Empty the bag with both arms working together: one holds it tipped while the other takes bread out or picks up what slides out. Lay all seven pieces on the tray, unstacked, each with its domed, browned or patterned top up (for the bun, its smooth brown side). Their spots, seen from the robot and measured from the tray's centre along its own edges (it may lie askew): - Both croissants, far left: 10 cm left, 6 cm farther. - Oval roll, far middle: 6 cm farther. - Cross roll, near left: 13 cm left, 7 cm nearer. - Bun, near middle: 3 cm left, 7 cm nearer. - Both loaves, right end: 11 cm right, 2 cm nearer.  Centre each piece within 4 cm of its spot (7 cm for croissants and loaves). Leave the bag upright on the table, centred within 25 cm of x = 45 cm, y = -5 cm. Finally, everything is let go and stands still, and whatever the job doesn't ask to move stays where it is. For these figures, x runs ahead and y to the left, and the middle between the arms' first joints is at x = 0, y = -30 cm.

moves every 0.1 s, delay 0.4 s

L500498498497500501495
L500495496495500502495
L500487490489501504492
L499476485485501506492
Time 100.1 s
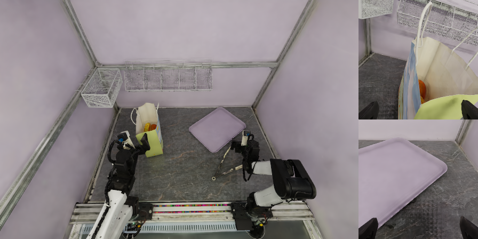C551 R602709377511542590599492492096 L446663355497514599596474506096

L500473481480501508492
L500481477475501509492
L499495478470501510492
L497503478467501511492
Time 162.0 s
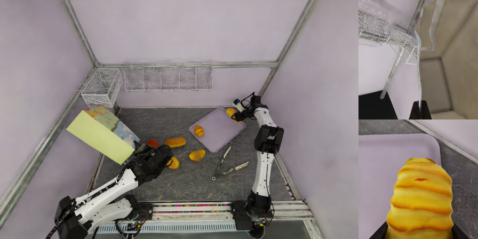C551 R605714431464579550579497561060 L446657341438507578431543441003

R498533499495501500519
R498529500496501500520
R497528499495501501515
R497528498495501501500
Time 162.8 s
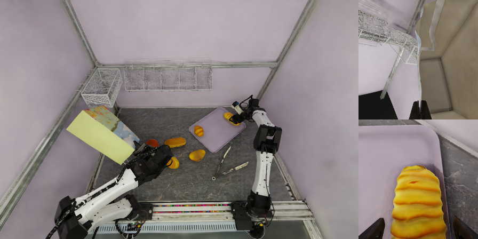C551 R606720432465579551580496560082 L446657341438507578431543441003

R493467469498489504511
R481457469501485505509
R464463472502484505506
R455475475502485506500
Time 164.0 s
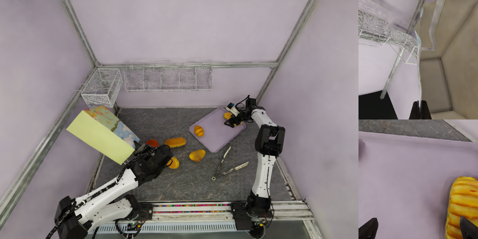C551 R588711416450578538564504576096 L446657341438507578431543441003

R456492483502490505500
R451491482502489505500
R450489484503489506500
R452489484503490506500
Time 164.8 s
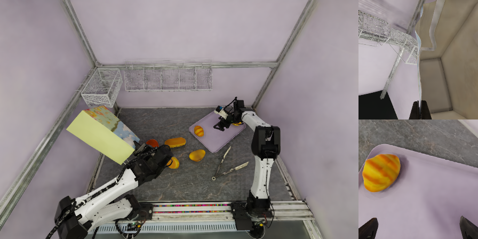C551 R564708408440574531549504587096 L446657341438507578431543441003

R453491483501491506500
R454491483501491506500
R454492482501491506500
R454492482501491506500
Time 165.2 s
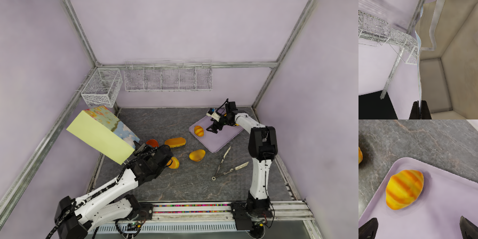C551 R550708404435572526540503592096 L446657341438507578431543441003

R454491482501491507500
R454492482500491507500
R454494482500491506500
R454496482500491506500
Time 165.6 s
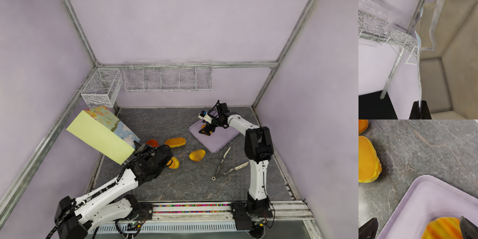C551 R536707399431569521531503595096 L446657341438507578431543441003

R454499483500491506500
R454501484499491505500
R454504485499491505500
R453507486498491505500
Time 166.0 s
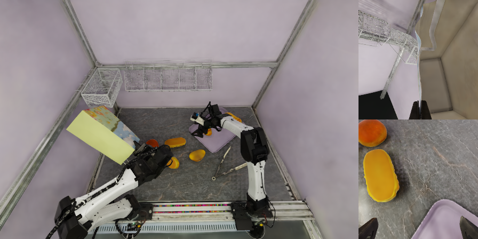C551 R520705393426566514520501598096 L446657341438507578431543441003

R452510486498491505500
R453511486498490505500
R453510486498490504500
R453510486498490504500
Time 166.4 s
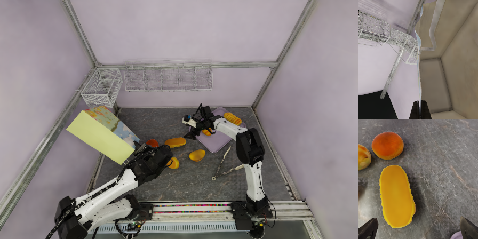C551 R506704387422563508510500599096 L446657341438507578431543441003

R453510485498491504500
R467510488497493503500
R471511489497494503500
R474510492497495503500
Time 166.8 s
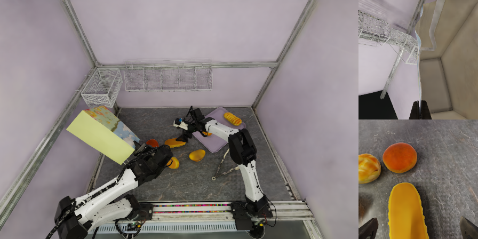C551 R493705384420560502502499600096 L446657341438507578431543441003

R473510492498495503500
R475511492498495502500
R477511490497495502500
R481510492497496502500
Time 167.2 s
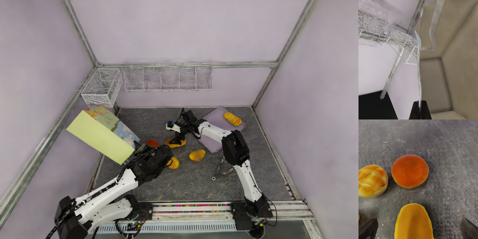C551 R483706380419558497495498600096 L446657341438507578431543441003

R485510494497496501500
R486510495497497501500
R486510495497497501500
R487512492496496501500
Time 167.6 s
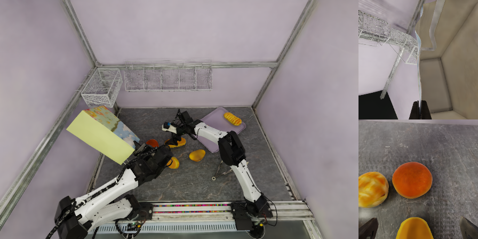C551 R477707378418557494491497600096 L446657341438507578431543441003

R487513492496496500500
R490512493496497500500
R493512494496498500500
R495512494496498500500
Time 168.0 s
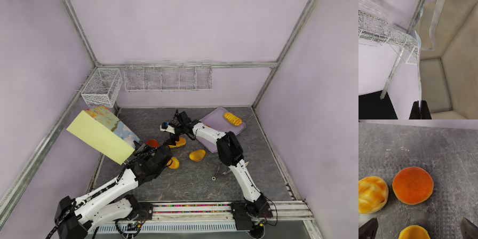C551 R475707378418556494489496599096 L446657341438507578431543441003

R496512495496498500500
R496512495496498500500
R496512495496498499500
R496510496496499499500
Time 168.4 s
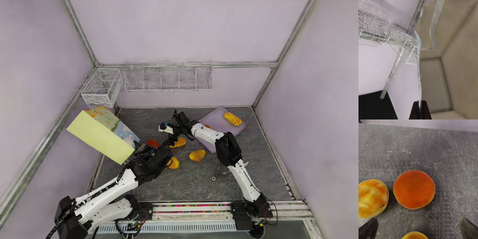C551 R473707377417556493488496599096 L446657341438507578431543441003

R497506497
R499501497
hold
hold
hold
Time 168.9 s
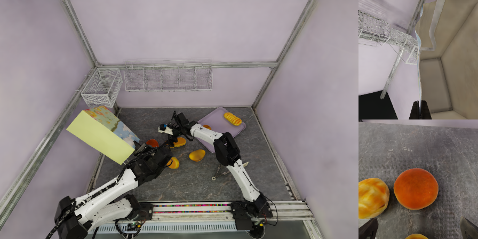C551 R472710376418556490487499599096 L446657341438507578431543441003

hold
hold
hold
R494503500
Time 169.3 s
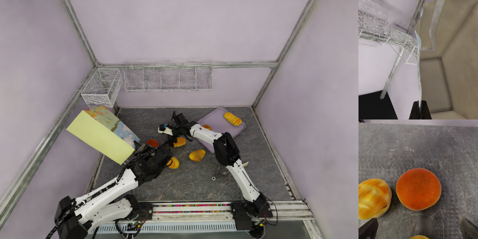C551 R472710376418556489487500599096 L446657341438507578431543441003

R488507499
R476516497
R468527494
R469529495
R470532498
R472532503503503500500
R480522508504504501500
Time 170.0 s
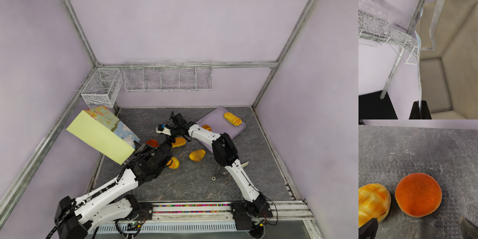C551 R465713373418555487485501599096 L446657341438507578431543441003

R485523508504504500500
R487523507503503500500
R487518507504503500500
R490516505503503500500
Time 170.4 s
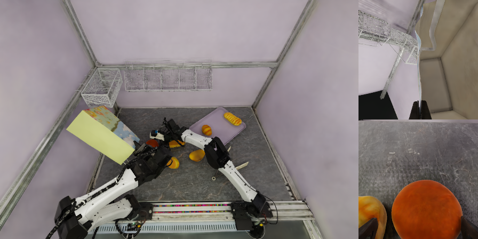C551 R457722371418555485484502599096 L446657341438507578431543441003

R494511504503503499495
R496507506503503499495
R498507506503502499492
R499507506503502499492
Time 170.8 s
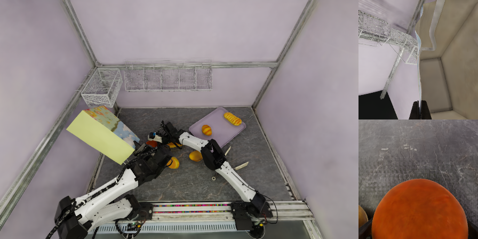C551 R454727371418555486485502599096 L446657341438507578431543441003

R500507505503502499492
R500506505503502499492
R500506504502502499492
R500506504502502499495
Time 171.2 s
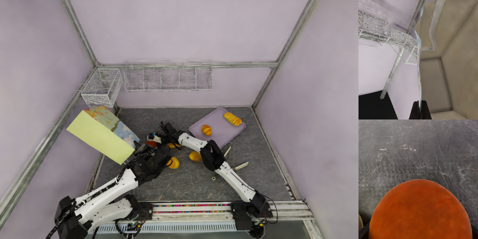C551 R453727372417554487485501599088 L446657341438507578431543441003

R502499503501503499495
R504492502500504498506
R510476502499507497500
R516459502498510496500
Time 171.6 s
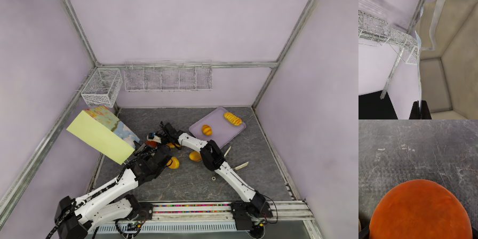C551 R453727372417555488486500599086 L446657341438507578431543441003

R531448504497515496500
R540440507498518497500
R544438510500518500500
R542439517502518503500
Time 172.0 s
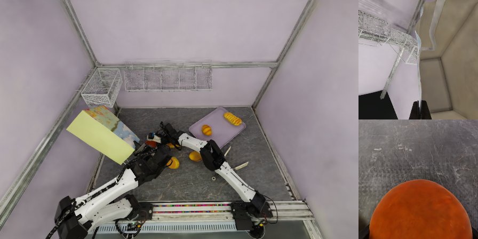C551 R454727373418557492490500600087 L446657341438507578431543441003

R543448520503518504500
R545459518502518503500
R545465514501517502500
R543464513502517502500
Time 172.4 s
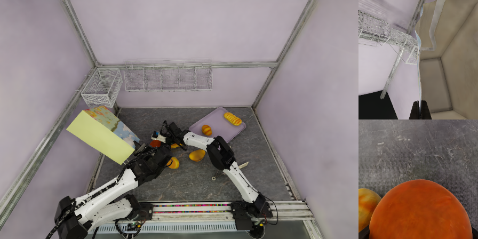C551 R467718371423564501506505600087 L446657341438507578431543441003

R543463513503517502500
R545464514503517503500
R546467514503517503500
R547470513502517502500
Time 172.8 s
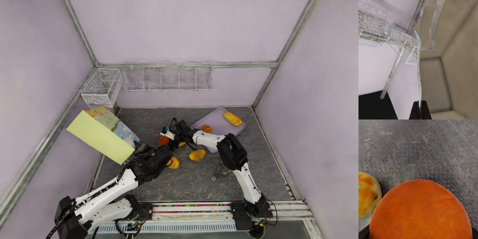C551 R482716374427567513524507597087 L446657341438507578431543441003

R547472513502517502500
R546473511502517502500
R546473511503517502500
R547474510503517501500
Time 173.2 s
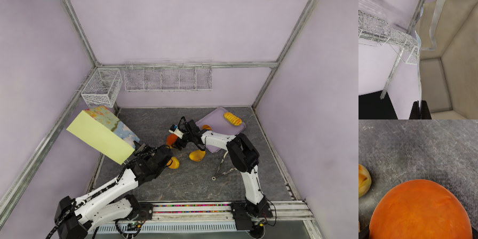C551 R497713376433570524540507591087 L446657341438507578431543441003

R547474510503517501500
R548475510503517501500
R549477509502518501500
R549479508501518500500
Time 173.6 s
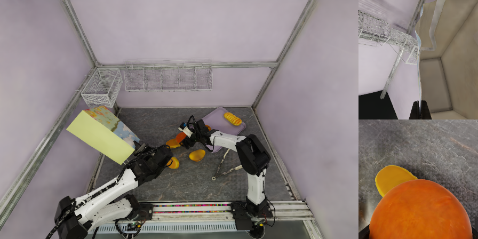C551 R511712379440573534555507583087 L446657341438507578431543441003

R549481507501517500500
R550483505500517499500
R551486503500517499500
R551487503499517499500
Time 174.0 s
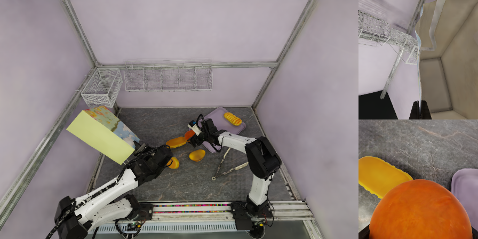C551 R526710382449574543569505572087 L446657341438507578431543441003

R551488502499517499500
R551488502499517498500
R551490501499517498500
R550491500499517498500
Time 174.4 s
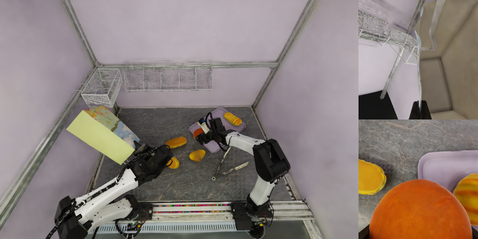C551 R541709384459576550580503560087 L446657341438507578431543441003

R550492500500516498500
R535491498500512499500
R531490498501510499500
R528490498501509500500
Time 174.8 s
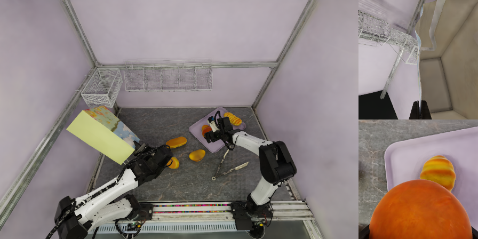C551 R556709387471579554589502545087 L446657341438507578431543441003

R529490498501509500500
R529490498501510500500
R523489497501508500500
R517489496501506501500
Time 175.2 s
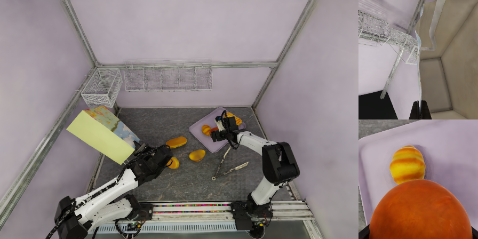C551 R566710388479581556594500535087 L446657341438507578431543441003

R515488496501505501500
R514488496502505501500
R514488497502505501500
R513488497502505501500
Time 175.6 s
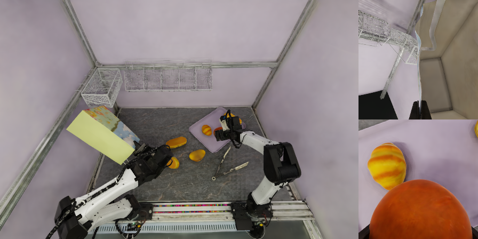C551 R573711388485582556596499527087 L446657341438507578431543441003

R514488497502505501500
R511488497502504501500
R508487497502503501500
R505487496502502501500
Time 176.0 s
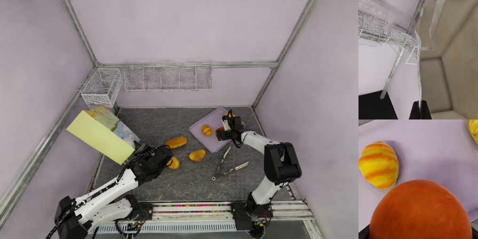C551 R576711388488582556597498524086 L446657341438507578431543441003

R504487496503501501500
R504487497503501501500
R504487497503501501500
R503488498503501501500
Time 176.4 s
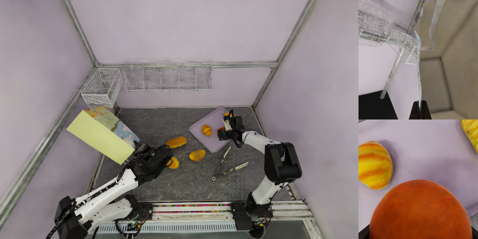C551 R578711388489582556598498522086 L446657341438507578431543441003

R503494498
R501500498
R500503498
R500502499
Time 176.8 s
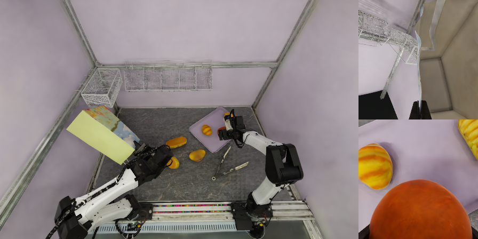C551 R579708388489581558598498521086 L446657341438507578431543441003

hold
hold
hold
R499504506 L500500500501500498498
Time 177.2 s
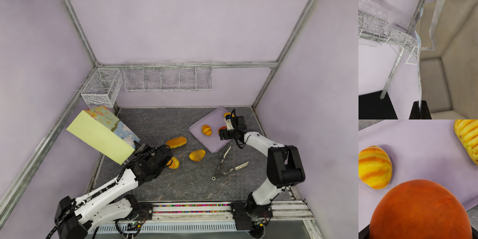C551 R579708388489581558598498521086 L446657341438507578431543441003

R498509512 L499499501501500495498
R497520520 L499497502502501488498
R496531528 L499495503502502482498
R496534528 L498494505503502477498
R496530525504500501500 L497495505503501474498
R497519520505500501500 L497499505503501473498
R497514516505500501500 L499501506503500472498
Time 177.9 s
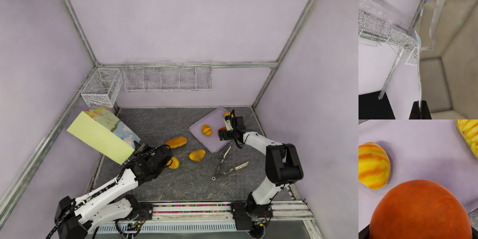C551 R579716389490583555598498521086 L447657342439511579435550443003

R498511511504500501500 L498504507503499471498
R499511507 L499504508503499471498
R499510504501500500514 L499500509504498470498
R499508503500500500511 L500496509505497470498
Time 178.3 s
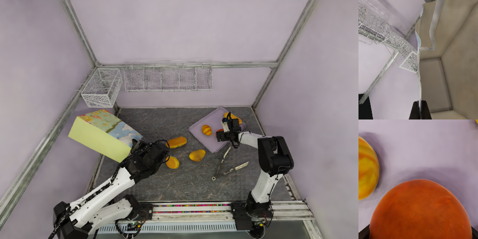C551 R578722393490582556598498520086 L445656343442521579447564444003

R499507502500500500507 L500488510506496470498
R499507501 L501486511506495470498
R500498495499499500500 L501484511505495470498
R501489489 L501484511505495471498
